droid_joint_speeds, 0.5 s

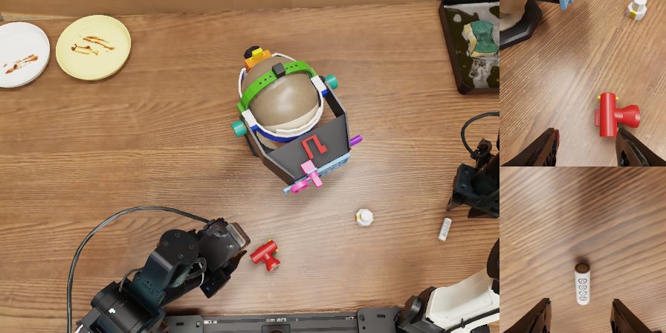R joints -29 102 67 -71 0 0, 216 -370 60, -23 12 -97, -47 -88 0, 39. L joints -40 31 23 -34 10 8, 149 81 134, 44 -61 -65, -81 -59 1, 38. Camera 36 34 888, 33 1 -94, -3 -100 -3

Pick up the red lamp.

[0.00, 0.00, 0.00, 0.00, 0.00, 0.00, 0.60, -0.21, -0.06, -0.21, 0.10, -0.11, -0.07, 0.60]
